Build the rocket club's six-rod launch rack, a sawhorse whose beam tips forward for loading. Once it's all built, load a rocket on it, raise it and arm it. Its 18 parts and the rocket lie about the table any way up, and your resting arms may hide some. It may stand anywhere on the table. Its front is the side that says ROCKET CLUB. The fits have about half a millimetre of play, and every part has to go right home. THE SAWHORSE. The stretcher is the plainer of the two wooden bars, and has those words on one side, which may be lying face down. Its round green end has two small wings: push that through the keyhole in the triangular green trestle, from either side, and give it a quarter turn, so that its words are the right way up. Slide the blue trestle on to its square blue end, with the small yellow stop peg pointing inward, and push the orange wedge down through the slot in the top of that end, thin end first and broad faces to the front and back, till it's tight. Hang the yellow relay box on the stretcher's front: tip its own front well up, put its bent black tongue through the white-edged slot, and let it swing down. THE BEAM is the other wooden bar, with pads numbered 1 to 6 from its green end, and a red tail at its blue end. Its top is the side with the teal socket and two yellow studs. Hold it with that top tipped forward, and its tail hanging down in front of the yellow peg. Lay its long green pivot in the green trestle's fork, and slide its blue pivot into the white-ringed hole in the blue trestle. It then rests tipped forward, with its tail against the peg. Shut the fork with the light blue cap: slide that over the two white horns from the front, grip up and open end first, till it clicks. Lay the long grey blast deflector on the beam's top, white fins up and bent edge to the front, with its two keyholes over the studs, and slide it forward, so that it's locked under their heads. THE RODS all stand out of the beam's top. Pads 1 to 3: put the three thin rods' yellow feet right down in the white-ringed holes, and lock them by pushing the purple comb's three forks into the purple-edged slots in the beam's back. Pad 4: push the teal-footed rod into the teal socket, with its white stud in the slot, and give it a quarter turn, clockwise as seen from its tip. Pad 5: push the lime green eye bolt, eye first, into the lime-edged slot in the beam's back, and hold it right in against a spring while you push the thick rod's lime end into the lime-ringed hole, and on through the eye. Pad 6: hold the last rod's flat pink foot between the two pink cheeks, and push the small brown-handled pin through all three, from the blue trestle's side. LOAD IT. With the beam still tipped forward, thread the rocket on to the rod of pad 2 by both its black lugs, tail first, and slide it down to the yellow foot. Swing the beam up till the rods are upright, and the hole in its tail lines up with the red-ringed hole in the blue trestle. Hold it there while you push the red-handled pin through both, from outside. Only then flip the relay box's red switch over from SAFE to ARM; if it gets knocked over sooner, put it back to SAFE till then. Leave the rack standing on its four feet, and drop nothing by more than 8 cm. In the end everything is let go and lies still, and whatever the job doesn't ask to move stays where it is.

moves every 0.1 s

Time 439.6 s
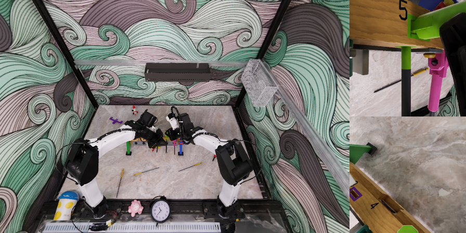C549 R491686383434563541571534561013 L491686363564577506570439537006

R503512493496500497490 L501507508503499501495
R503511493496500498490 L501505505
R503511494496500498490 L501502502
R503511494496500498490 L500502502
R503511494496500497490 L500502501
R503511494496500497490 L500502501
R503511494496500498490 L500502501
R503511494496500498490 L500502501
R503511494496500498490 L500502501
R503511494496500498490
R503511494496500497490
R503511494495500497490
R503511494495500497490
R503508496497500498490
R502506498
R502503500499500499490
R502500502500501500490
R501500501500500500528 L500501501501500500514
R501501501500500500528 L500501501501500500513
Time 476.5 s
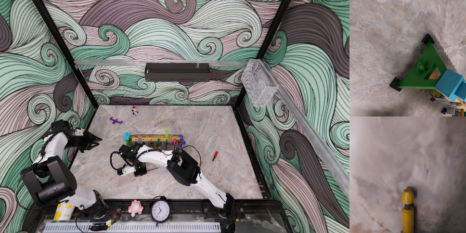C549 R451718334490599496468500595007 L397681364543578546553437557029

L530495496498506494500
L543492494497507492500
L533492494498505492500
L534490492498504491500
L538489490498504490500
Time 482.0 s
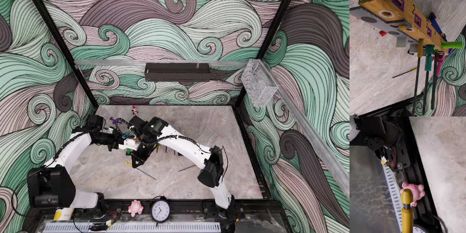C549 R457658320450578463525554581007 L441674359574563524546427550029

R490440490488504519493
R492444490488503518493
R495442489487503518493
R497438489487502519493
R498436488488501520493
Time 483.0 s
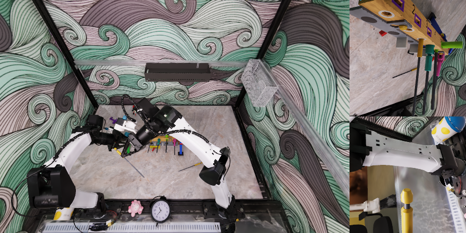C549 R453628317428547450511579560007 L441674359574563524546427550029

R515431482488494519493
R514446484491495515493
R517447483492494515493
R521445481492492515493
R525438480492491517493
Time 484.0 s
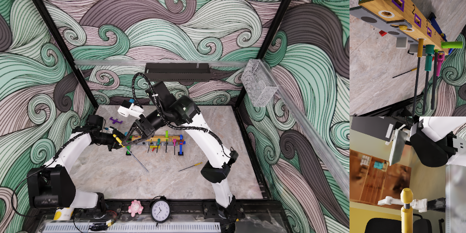C549 R462599312425515436487592538007 L441674359574563524546427550029

R501494515490502498493
R496502521492505496493
R492507520494505495493
R490514523494506493493
R487521527495508492493
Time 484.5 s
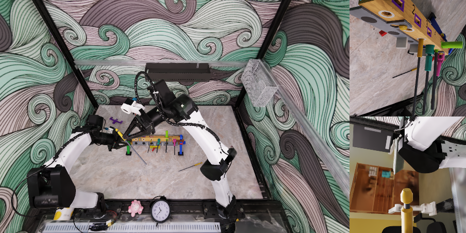C549 R460602320422515440498596527007 L441674359574563524546427550029

R487525530495509491493
R488528532496510490493
R487528533496511490493
R488529533496511490493
R490530533496511490493
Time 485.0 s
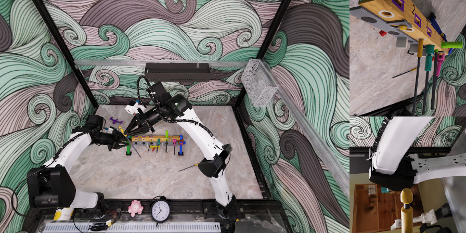C549 R456613331418523449516597518007 L441674359574563524546427550029

R490532534496511490493
R491533534496511490493
R492535534495511489493
R493535534495511489493
R494534533496511490493
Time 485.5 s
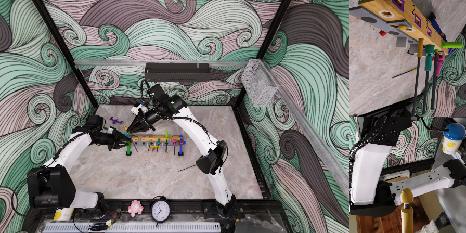C549 R454626343416533458533594507007 L441674359574563524546427550029

R496535532495511490493
R498535531495511490493
R498533530496510491493
R497524523498508493493
R498522520498507494493
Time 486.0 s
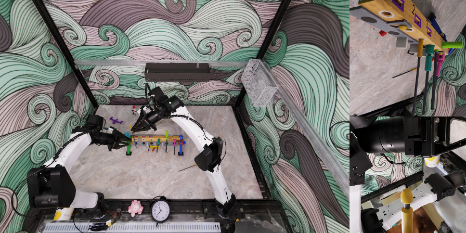C549 R454639352416542465546588495007 L441674359574563524546427550029

R499518517499506496493
R500516515499505496493
R500515515499505497493
R500513513500504498493
R499511511500503498493
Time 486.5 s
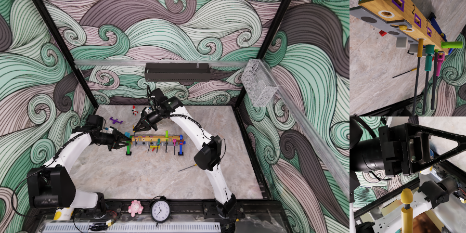C549 R455644356417546469552585489007 L441674359574563524546427550029

R499510510500503498493
R499509510500503499493
R500507510500503499493
R500506509
R499505508
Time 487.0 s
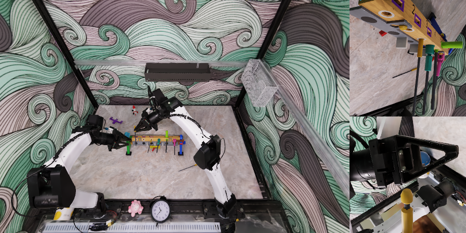C549 R455647359418548471554583486007 L441674359574563524546427550029

R498504506
R498503505
R498501504
R499500504
R499500504
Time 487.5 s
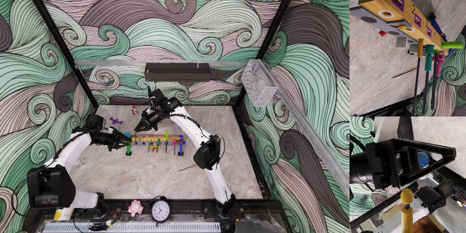C549 R455648359418549471554583486007 L441674359574563524546427550029

R499500503
R499501502
hold
hold
R500498499
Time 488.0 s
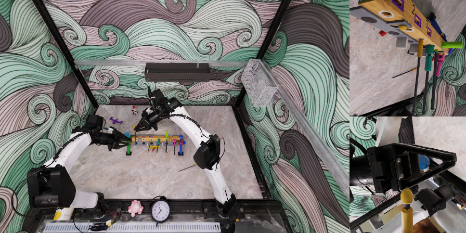C549 R454649360417548472553584487007 L441674359574563524546427550029

R501498499
R501498499
R501498499
R501498499
R501498499
R501498499
R503511507498504496493
R506523516496507492493
R507532522494510490493
R506540523493510488493
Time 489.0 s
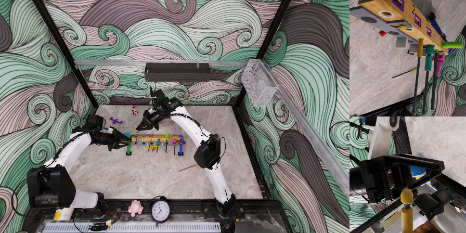C549 R457652364418552475556580481007 L441674359574563524546427550029

R504551521492510486493
R502552517492509487493
R498553507492506487493
R494550499494504489493
R491547495495502490493
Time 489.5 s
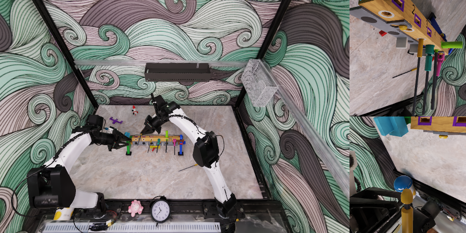C549 R458669367424561477565569468007 L441674359574563524546427550029

R491539494496501492493
R490531494497500494493
R493529494498499496493
R495530494498499496493
R496529494498499496493
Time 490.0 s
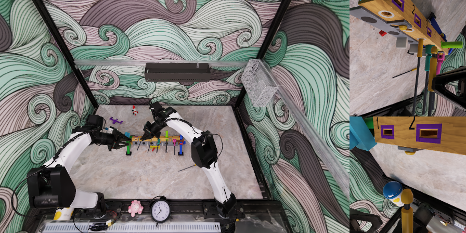C549 R457678365428565475569564466007 L441674359574563524546427550029

R495521495499499497493
R495518497
R497517497
R499519498
R499518498
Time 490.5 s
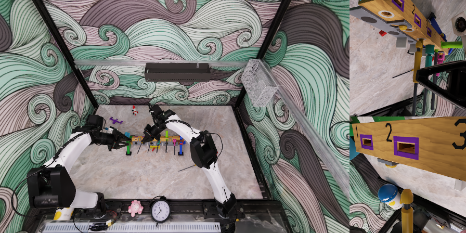C549 R457684364429566474570562465007 L441674359574563524546427550029

R499515498
R499512499
R499509499
R498504500
R498503499
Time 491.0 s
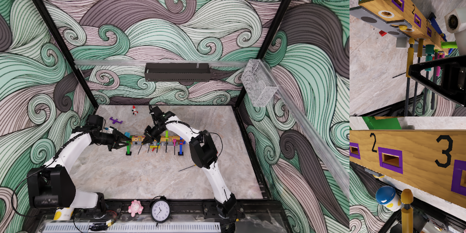C549 R457686364429566473571562465007 L441674359574563524546427550029

R499504499
R499504499
R499504498
R499503498
R499503498
R499502498
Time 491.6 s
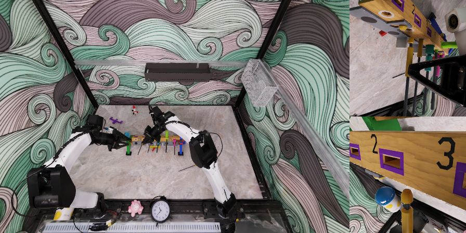C549 R457686364430566474571562466007 L441674359574563524546427550029

R500502499
R500502500
R500502500
R500502500
hold
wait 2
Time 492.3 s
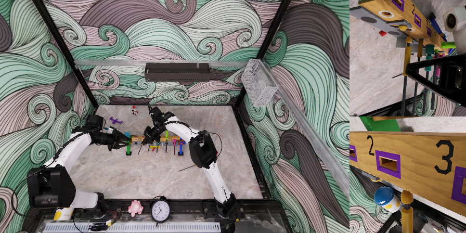C549 R457687364430566474571562466007 L441674359574563524546427550029

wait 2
R500500501500501500493
R499501502
R498502504
R498503505499501501493
R498502505
R498498504
R498494504
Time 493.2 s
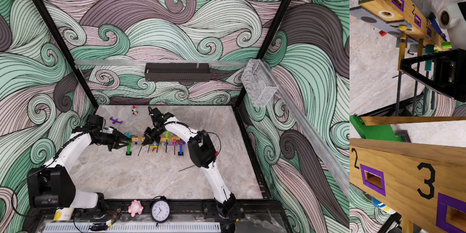C549 R457690364431567473572560465007 L441674359574563524546427550029

R498493504
R498493504
R498494504
R499496502
R499497500
